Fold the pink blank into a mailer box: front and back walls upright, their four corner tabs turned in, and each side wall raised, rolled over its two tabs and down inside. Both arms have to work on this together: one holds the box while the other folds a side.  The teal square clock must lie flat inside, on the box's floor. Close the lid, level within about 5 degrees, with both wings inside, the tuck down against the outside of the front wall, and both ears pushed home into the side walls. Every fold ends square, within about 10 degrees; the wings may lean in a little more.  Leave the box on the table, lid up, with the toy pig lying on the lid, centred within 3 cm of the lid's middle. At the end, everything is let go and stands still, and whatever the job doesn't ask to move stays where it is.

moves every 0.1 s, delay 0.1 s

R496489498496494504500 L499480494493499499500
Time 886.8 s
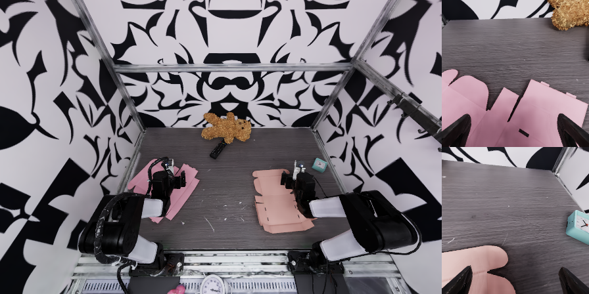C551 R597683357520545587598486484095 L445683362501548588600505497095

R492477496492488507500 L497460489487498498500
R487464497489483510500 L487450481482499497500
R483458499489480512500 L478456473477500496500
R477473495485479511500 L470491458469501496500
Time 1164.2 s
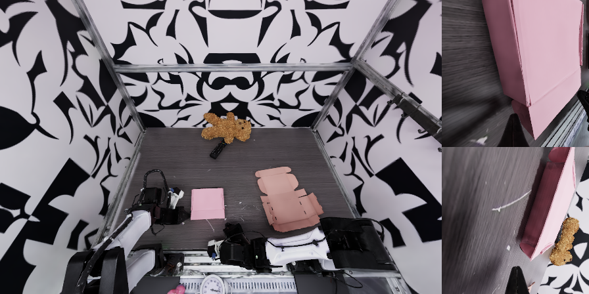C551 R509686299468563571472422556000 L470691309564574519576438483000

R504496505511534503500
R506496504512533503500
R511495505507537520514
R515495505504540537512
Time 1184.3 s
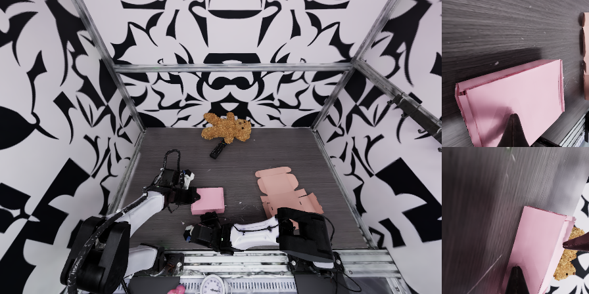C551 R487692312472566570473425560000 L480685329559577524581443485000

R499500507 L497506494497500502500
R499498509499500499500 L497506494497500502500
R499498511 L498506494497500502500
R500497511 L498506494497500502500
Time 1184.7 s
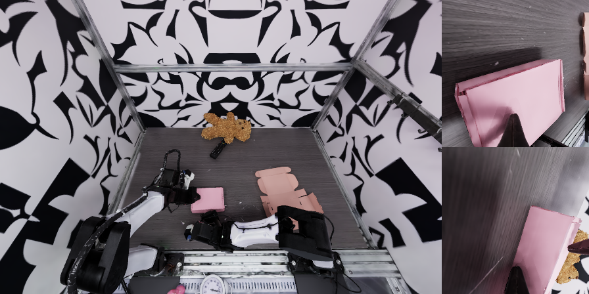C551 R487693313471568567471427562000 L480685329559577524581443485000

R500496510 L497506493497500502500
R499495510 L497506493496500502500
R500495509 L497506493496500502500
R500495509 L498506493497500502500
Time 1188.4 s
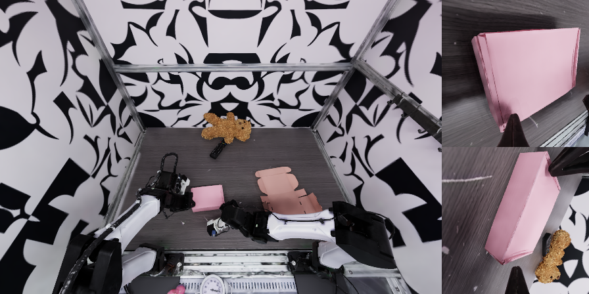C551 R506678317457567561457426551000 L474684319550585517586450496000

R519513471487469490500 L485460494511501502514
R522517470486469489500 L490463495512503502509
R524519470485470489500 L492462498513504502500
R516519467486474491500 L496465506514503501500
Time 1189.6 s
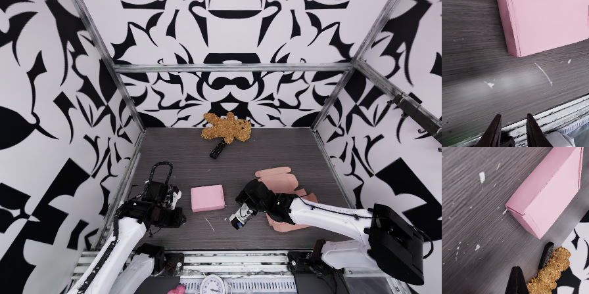C551 R521676323452578541432438538000 L465677301536592513593465489029

R500506467487484499500 L508470520516501496500
R497506466488485500500 L508471523515499495500
R494505466488486501500 L509472525514499494500
R494505467488487502500 L510472526515499493500
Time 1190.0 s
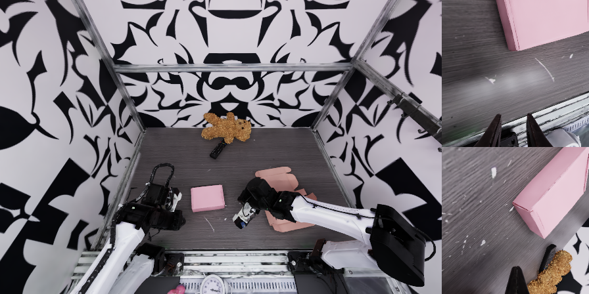C551 R522677323452579538429440536000 L465676299534593514594468485029

R494505467488488502500 L510472526515499493500
R495504468489488502500 L510472526515499493500
R495504470489489502500 L509475524514499493500
R496505475491491501500 L508482519511499494500
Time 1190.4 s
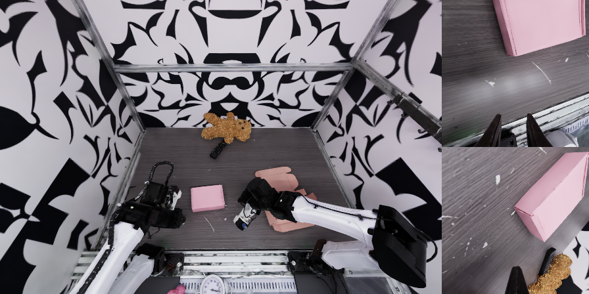C551 R522676320450580533428441535000 L466672302536591520593467484029

R496506480492493501500 L506489513507500496500
R496505485494495501500 L505494508504500497500
R497503491496497501500 L503497505
R498503495497498501500 L501498503
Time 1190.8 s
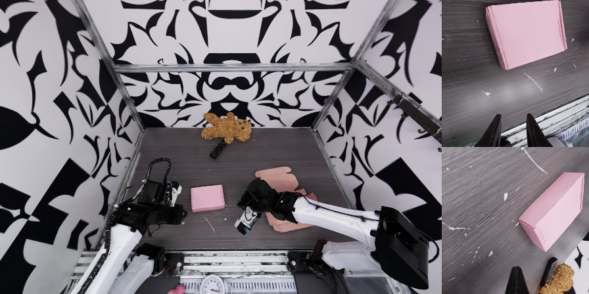C551 R522677316448582526426442535000 L467669305539589525592465482029

R499502498
R500502499
R501503501
R502503501
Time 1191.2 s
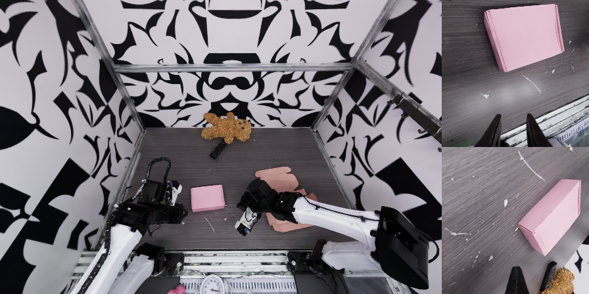C551 R521677315447581524426442535000 L468669305540588526591464482029

R502502501
R502503501
R501503501
R501502501
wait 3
R509498500494505498514 L506498490497505506511
R518493500487509496507 L513494481495510512511
R525488499481512494500 L518492473493513517517
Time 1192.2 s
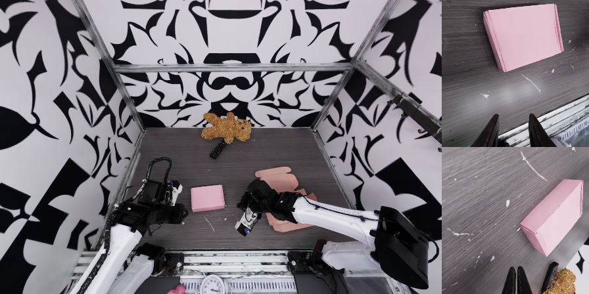C551 R522678315449583522426444537007 L469668305540589525591465478037

R525480500478514495500 L514495470491511521512
R525478496477514495505 L507499469490508523517
R528482491475514494505 L504499470490506524512
R530485488473515494507 L501499470491506525517
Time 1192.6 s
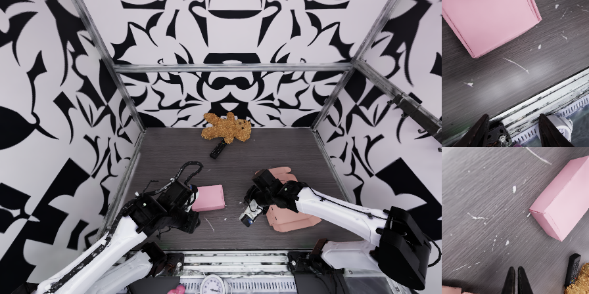C551 R531673318457589513430458558008 L480664294528596509588479459061

R530485487472515493500 L500498469492507525512
R530486487471515493505 L497499466494509523513
R530485486471514493500 L495498464496511521507
R529486484471514494505 L492498460498513516500
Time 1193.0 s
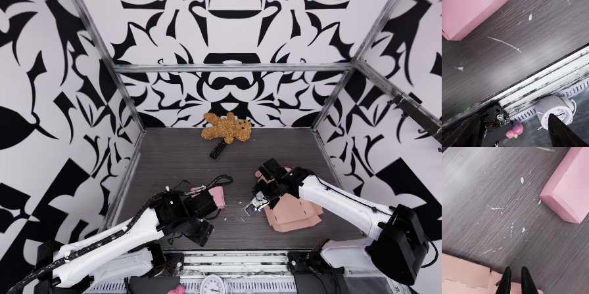C551 R538670318462593501437474573014 L485663284512599500585490448077

R528487483471513494500 L491500458500515512500
R520490482477510495500 L488502469501511510500
R526497483481512497512 L486502470502511508500
R533503484485514498512 L485502469503513507500
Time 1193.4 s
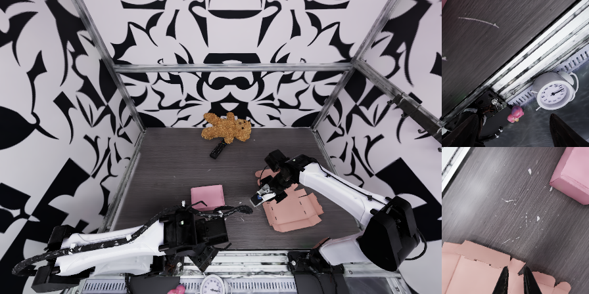C551 R546668318467593486447494585023 L486662270505600497573495432079

R530503487488513499506 L485502474503511506500
R530509485491512500515 L481503477503510506500
R529512486494512501515 L478505481504509506500
R533518488495513502509 L476506477504512506500
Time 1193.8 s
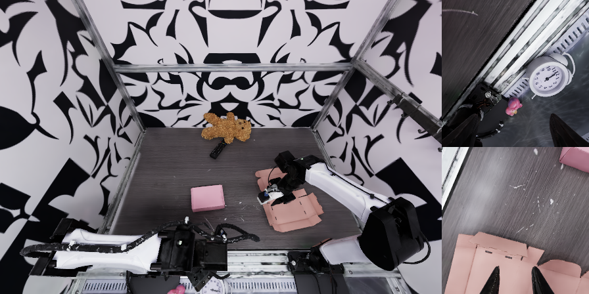C551 R557673317466593483461502592044 L485661259505600497560494420079

R534520494497514502516 L469509477504513506500
R531520496499513502516 L463511480505512507500
R528518496500511503509 L462512483505510507500
R519511497501507503500 L468510491506506507500
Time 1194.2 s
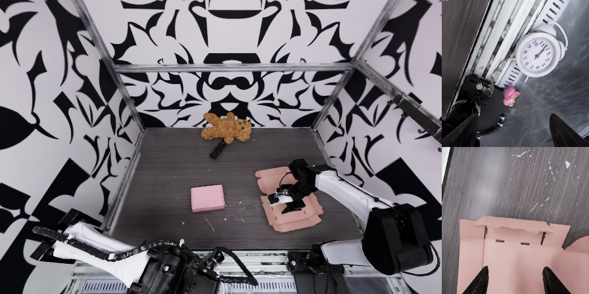C551 R570682315464592487477505597060 L479661248505600495544493410079

R509503498501503503500 L471511496506504506500
R500497497 L472511499507503506500
R498495495 L472511500507504506500
R497495493 L475510503507503505500
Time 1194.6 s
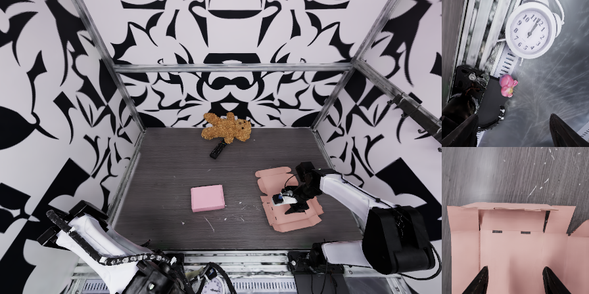C551 R573684317463593490480502598060 L474662243504600494537493407079

R497495492498500502500 L478510506507502505500
R498495492497500502500 L480510507508501505500
R498496492497500502500 L482509508508501505500
R499498492497500501500 L483509508508501505500
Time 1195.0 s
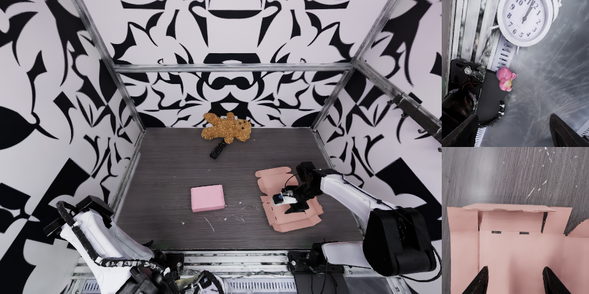C551 R572683317462592491480501598060 L470663240503600494532493406079

R499499494 L483510509508501504500
R500499496 L484510510508501504500
R500500498 L486509512508500504500
L490508513508499504500
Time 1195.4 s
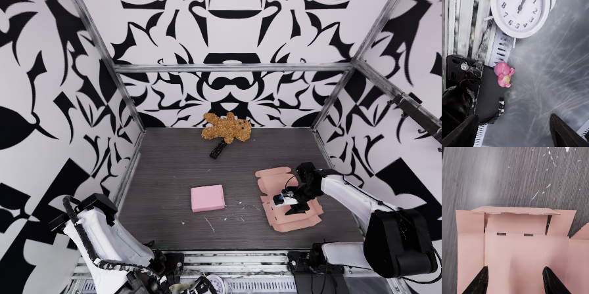C551 R572682315462592489480503598060 L467663238502600494529494405079

L491508514508499504500
L491508514508499504500
L490508514508499504500
L490508514508499504500
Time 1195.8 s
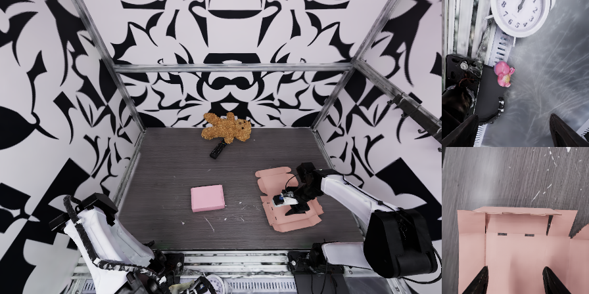C551 R572682315462592489480503598060 L467663238502600494530494405079

L492507512507499503500
L495505509505499502500
L498502505503500501500
L499501502
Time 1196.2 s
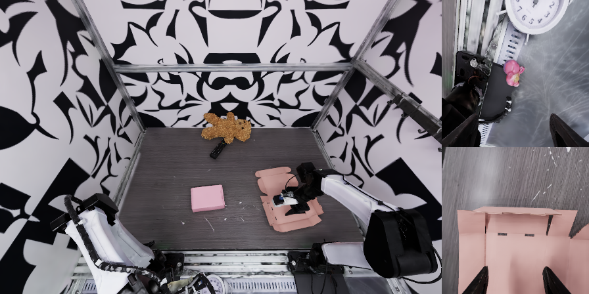C551 R572682315462592489480503598060 L465665241499600500531500405079

hold
hold
hold
R491506499
R482512497
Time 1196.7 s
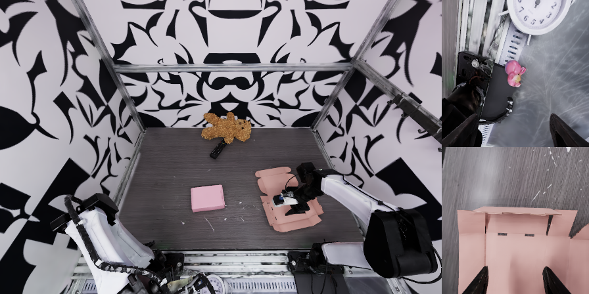C551 R572683315462592489480503598060 L465665242500600501531501405079

R474517496
R472518498
R474514503501503500500
R476512504502504501500
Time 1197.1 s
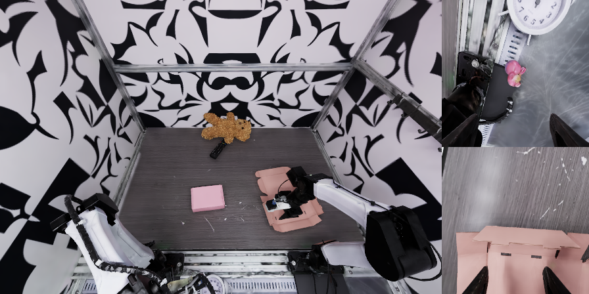C551 R565687311463592486477505597060 L465665242500600501530501405079

R479508505502504501500
R481506504502504501500
R482503505501505500500
R483503505501506500500
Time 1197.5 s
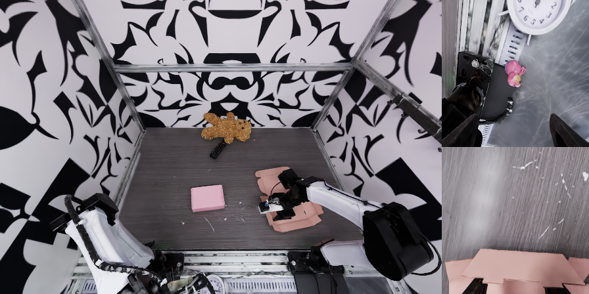C551 R558689311462592488478504597060 L465665242500600501530501405079

R484503505501507500500
R485502506501507500500
R486502507501507499500
R487502507501507499500
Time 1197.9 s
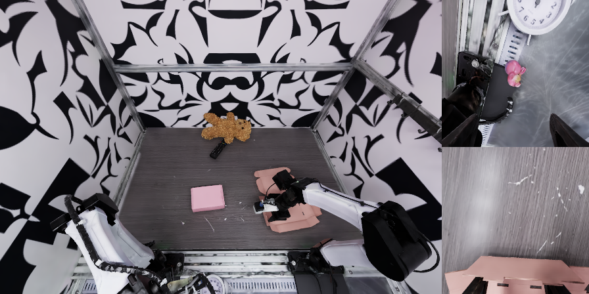C551 R553690310461591488483506598060 L465665242500600501530501405079

R489502508502506499500
R489501509503506499500
R490500510503506499500
R489501509503506499500
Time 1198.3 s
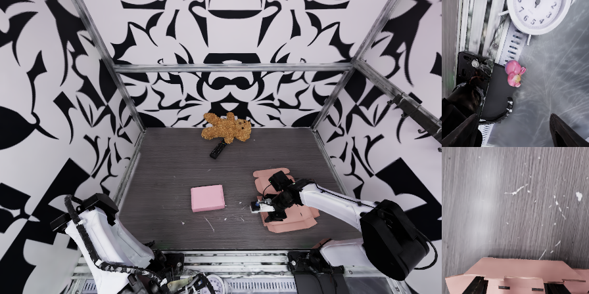C551 R550690310461592489486507599060 L465665242500600501530501405079

R492501510503505500500
R494500510504504500500
R497500510504503500500
R497500509503502500500
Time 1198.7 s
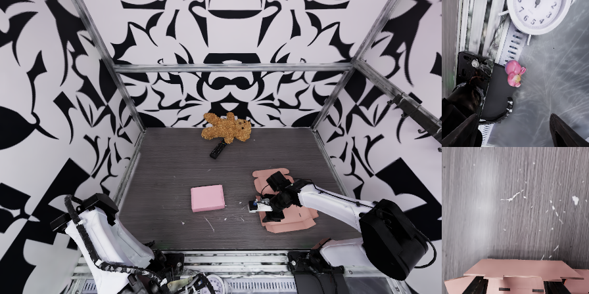C551 R549690310461592490490507599060 L465665242500600501530501405079

R498500508503501499500
R498500507503501499500
R498500507503500500500
R498499506
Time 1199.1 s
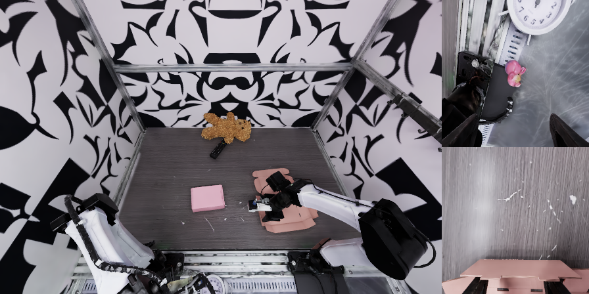C551 R549690311462592491491506599060 L465665242500600501530501405079

R498499505
R499499503
R499499502
R499498502
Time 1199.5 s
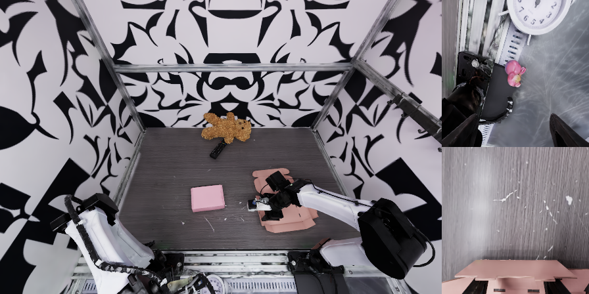C551 R548691312462592493491504600060 L465665242500600501530501405079

R499498501
R499498501
R499498501
hold
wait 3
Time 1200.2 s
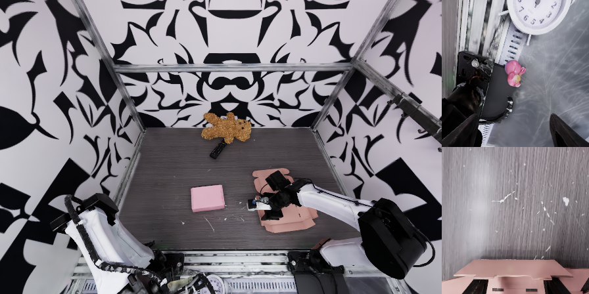C551 R548690312461592493491504600060 L465665242500600501530501405079

hold
R510495500 L500512500503497499500
R519490501 L499524499505494498500
R523476500 L500531498507492497495
R522464499 L506529496506490494495
R516463495 L510522494504490493500
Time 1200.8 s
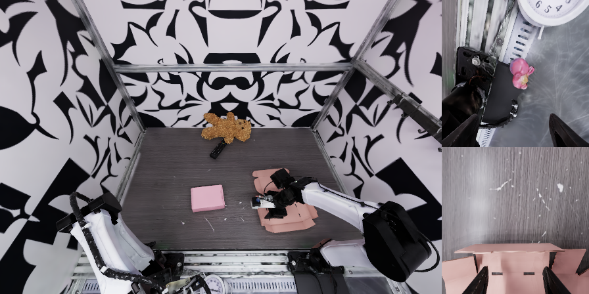C551 R554685315462592495493503600060 L462674242497600508532509406075

R518464493498498499500 L510522494504490492500
R521466490495499497500 L510523494504490492500
R520468491495500497500 L508522496505491493500
R525469494495503494500 L509513496502492493500
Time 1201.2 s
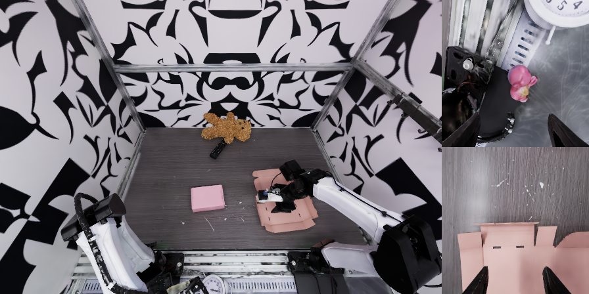C551 R558675316462593496494501600060 L462681242498599514538513408075

R530473495494505491500 L510505496500494494500
R532475497493506489500 L509500497499496495500
R525485494494504490500 L507500499500497496500
R522491492493503490500 L506500500501498496500
